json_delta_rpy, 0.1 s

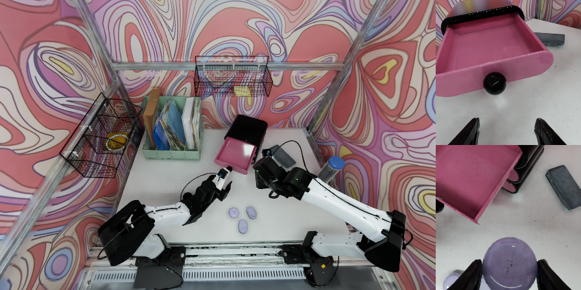R 260 -133 215, 65 1 -76, 8 -99 5, 51. L 284 31 140, 77 -55 -33, -61 -79 -11, 53. Camera -127 67 881, 64 -1 -77, -1 -100 0

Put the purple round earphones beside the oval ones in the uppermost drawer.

{"right": {"position": {"x": 12.8, "y": 3.9, "z": 2.3}, "rotation": {"roll": 0.0, "pitch": -0.1, "yaw": 0.2}, "grip": 0.36}, "left": {"position": {"x": -5.6, "y": -1.5, "z": -5.1}, "rotation": {"roll": 2.7, "pitch": 1.6, "yaw": -2.6}, "grip": 0.62}}
